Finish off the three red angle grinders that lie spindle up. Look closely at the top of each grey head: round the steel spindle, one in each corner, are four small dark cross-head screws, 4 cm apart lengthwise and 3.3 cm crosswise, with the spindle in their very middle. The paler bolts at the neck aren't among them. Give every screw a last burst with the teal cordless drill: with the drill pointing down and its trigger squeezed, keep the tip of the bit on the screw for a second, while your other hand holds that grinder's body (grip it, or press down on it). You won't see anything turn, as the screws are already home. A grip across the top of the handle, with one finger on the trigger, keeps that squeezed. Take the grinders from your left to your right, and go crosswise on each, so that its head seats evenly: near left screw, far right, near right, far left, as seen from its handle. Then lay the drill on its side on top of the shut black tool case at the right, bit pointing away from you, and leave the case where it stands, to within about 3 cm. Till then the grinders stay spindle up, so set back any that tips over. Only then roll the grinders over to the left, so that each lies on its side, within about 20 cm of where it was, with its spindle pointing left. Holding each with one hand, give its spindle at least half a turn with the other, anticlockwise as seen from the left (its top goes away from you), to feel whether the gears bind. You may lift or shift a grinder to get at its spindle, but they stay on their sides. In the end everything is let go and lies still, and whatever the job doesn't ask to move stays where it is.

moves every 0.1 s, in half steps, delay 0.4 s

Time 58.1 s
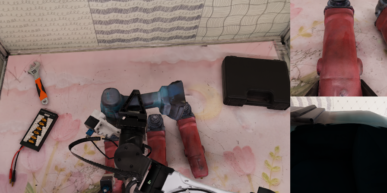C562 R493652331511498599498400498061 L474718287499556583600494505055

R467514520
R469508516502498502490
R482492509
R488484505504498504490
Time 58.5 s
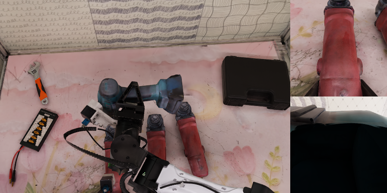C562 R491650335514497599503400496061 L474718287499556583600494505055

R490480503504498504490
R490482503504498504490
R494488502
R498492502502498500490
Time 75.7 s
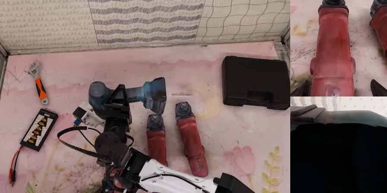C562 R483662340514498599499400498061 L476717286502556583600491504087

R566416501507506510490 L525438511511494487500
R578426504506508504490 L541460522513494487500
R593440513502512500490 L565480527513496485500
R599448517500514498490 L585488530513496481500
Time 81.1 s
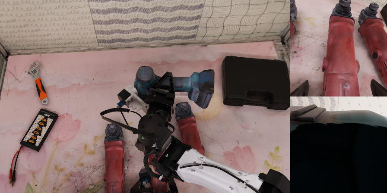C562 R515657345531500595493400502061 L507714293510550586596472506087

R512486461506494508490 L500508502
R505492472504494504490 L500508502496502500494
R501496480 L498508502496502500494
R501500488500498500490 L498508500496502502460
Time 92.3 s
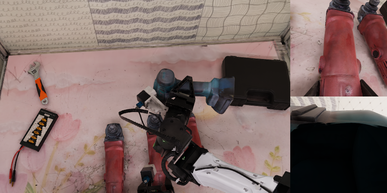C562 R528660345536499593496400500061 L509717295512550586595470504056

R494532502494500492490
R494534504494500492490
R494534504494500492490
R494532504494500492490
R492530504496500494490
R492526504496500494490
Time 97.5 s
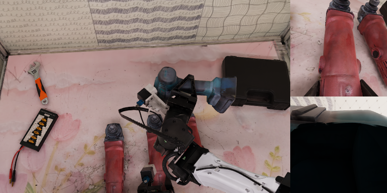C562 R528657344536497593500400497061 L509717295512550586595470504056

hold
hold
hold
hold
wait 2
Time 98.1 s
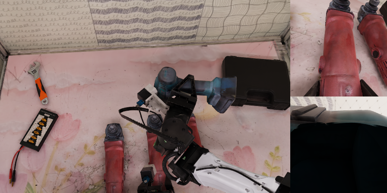C562 R528657344536498593499400498061 L509717295512550586595470504056

hold
hold
hold
hold
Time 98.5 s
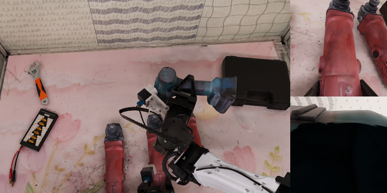C562 R528657344537498593497400499061 L509717295512550586595470504056

R496500498
R494502498500498500490
R492506500
R490510499
R490512501498498498490
R488516501
R488518503
R486522503
R486522503
R486518503498498498490
R488516503
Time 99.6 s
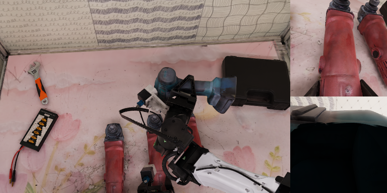C562 R528658344537498593497400499061 L509717295512550586595470504056

R488516501498498498490
R490520501
R490522501496498496490
R490524499
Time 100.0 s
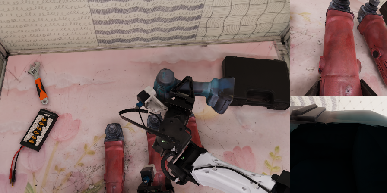C562 R528660345537499593495400500061 L509717295512550586595470504056

R490526499496498496490
R492526500496498496490
R492526500496498496490
R492524500
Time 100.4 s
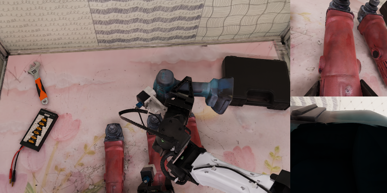C562 R528661345537499593495400501061 L509717295512550586595470504056

R492522500
R492520500
R492518500
R492514500498498498490
R492512500
R492508500500498500490
R492502500
R492502500
R492502500
R492504500
R492504500
R492502500
R492502500
R492502500
R494504500
R494504500
R496504500
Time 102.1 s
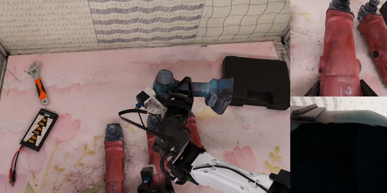C562 R527661345537499593494400501061 L509717295512550586595470504056

R496504500
R496504500
R496504500
R496504500
R496504500
R496502500
R496502500
R496502500
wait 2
R506498506502500502490
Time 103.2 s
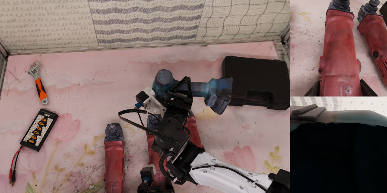C562 R527661345537499593494400501061 L509717295512550586595469505056

R515492511502504504490
R515490511504504504490
R516486509504502504490
R516484507504502506490
R518482507504502506490
R522478503504502506490
R526472499506502506490
R534454498507504510490
R544438494511506513490
R550422493513506517490
R557408489517506519490
R559400485517506519490
R561402481515510517490
R557420481511510513490
R553436481510510509490
R545452476506508504490
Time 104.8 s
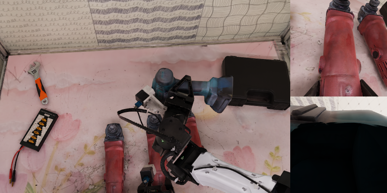C562 R527658345535498594499400498061 L509717295512550586595469505056

R540460470504506500490
R536466464502504500490
R528468457502500498490
R522472457502500498490
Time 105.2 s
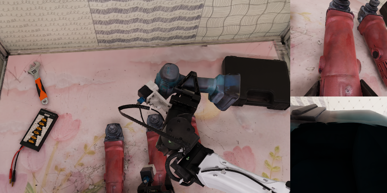C562 R529651343534496594504400494061 L509717295512550586595469505056

R522476459500500498490
R522482465500500496490
R524486469498502496490
R529480477
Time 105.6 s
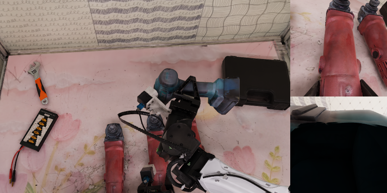C562 R527653340531497595503400496061 L509717295512550586595469505056

R533482486500506496490
R537484490500508496490
R538484492500508496490
R540484496500510496490
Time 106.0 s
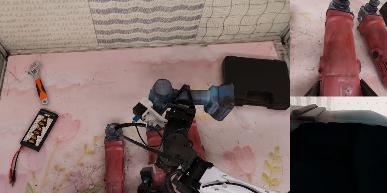C562 R524656335526498596500400498061 L509717295512550586595469505056

R538486498500512496490
R538486500500512496490
R540490502500512496490
R542494504498512494490
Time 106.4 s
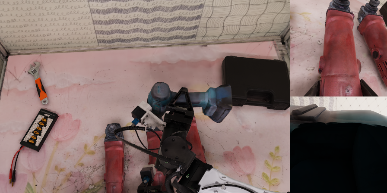C562 R523657335525499597499400499061 L509717295512550586595469505056

R542496506498514494490
R542498506498514494490
R538500504498512494490
R538500504498512492490
R538500504498512494490
R538500504498512494490
R538500504498512494490
R538500504498512494490
R534498504498512494490
R526492501500510496490
R516488499502506498490
R508488496
R504490496
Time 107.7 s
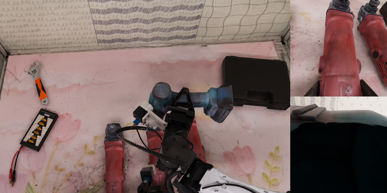C562 R525658335527499596497400500061 L509717295512550586595469505056

R502492498
R502492498
R500492498
R500494498
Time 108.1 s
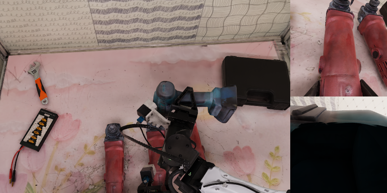C562 R527658336530499595495400500061 L509717295512550586595469505056

R500494498
R500494498
R500494498
R500494498
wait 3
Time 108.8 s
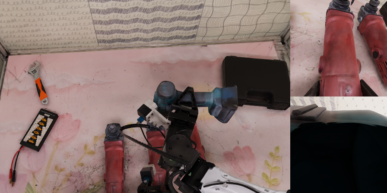C562 R528658336530498595495400500061 L509717295512550586595469505056

hold
hold
R504494500500500502490
R506486498502500504490
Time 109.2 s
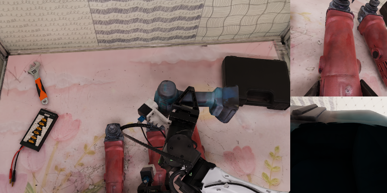C562 R528657335530498595496400499061 L509717295512550586595469505056

R508480500502502506490
R508478502504502506490
R508484506502502504490
R509486513502504504490
R509486518502504504490
R507488522502506504490
R501490524502504504490
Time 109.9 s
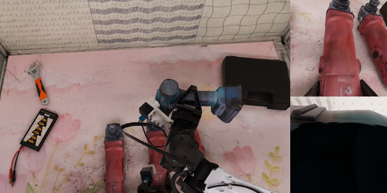C562 R529655335531497595498400498061 L509717295512550586595469505056

R493492528
R484502531500502502490
R478514533
R476522531
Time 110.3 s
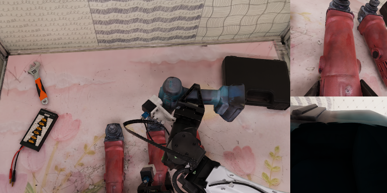C562 R531654336533497594498400498061 L509717295512550586595469505056

R474532529494500494490
R474532529494500494490
R476526529496500496490
R478524529
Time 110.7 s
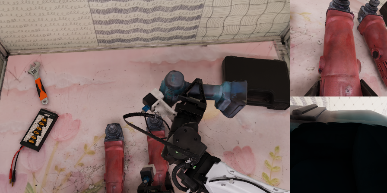C562 R531651338535496594501400496061 L509717295512550586595469505056

R480526529496502496490
R481522527
R483522525
R485520521
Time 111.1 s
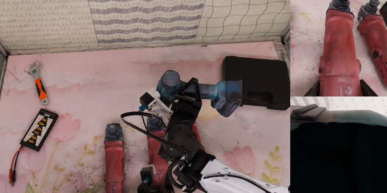C562 R530654340535497594500400497061 L509717295512550586595469505056

R487520519
R485520519
R485518519
R485518519
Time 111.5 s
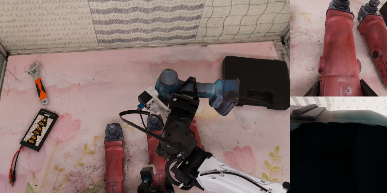C562 R529655341535497594499400497061 L509717295512550586595469505056

R487516517
R487514517
R489514513
R493510510
